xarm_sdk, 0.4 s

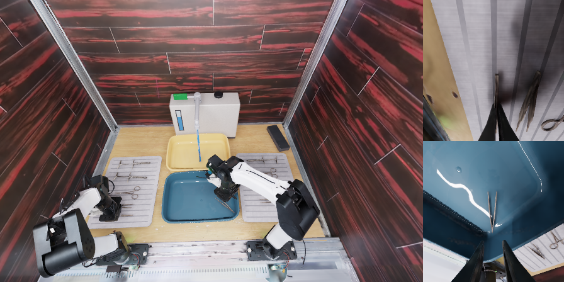R 201 -129 101, -1 0 -100, 70 -71 0, 28. L 158 371 23, -1 1 -100, 100 0 -1, 4. Camera -125 -57 894, 63 -1 -77, -3 -100 0
right.set_servo_cartesian([201.1, -129.2, 100.7, -179.7, 0.5, 44.7])
right.set_gripper_position(250)
left.set_servo_cartesian([157.7, 371.0, 23.4, -179.3, -0.5, 90.1])
left.set_gripper_position(39)

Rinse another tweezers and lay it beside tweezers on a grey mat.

right.set_servo_cartesian([208.5, -119.9, 53.9, -179.8, 0.6, 44.4])
right.set_gripper_position(340)
left.set_servo_cartesian([157.5, 371.4, 23.4, -179.3, -0.5, 90.1])
left.set_gripper_position(226)
